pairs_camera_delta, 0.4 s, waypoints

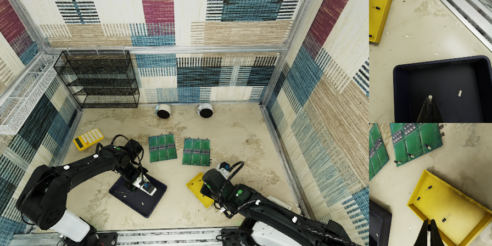R 95 267 824, -27 11 96, 85 50 19, 4. L -157 280 825, 50 72 49, -59 69 -41, 3. Camera 884, -1 -63 -77

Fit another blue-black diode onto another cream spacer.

R: position x=-37 y=-46 z=-13 rotation rx=+17.8 ry=-14.6 rz=-9.1 grip=-4 | L: position x=+23 y=-36 z=+1 rotation rx=-3.9 ry=+7.3 rz=-12.6 grip=-3
